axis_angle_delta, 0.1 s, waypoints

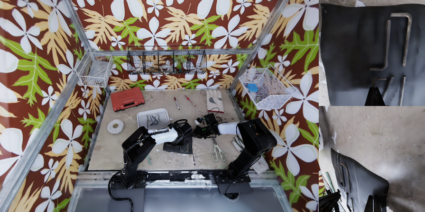R 276 -120 17, 13 69 -72, -11 -71 -70, 0. L 221 9 34, 20 -4 -98, -17 -99 1, 2. Camera -118 114 892, 61 -1 -79, -5 -100 -2

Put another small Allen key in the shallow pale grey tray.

right position: -0.6 -0.9 -2.1; rotation: -0.88 0.47 -0.07 5.5
left position: 12.7 4.0 4.4; rotation: -0.28 -0.46 0.84 7.6; gripper: 0.0
